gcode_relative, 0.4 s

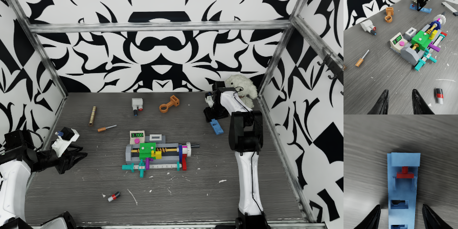R 541 -272 18, 23 4 -97, 28 -96 3, 59. L 248 281 197, 55 -61 -58, -75 -66 -1, 30. Camera -130 -47 861, 64 -1 -77, -1 -100 0

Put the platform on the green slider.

T1 G91 G1 X0.4 Y0.4 Z0.1 A-0.2 B0.0 C0.2 S24.5
T2 G91 G1 X0.0 Y0.0 Z0.0 A0.0 B0.0 C0.0 S30.0
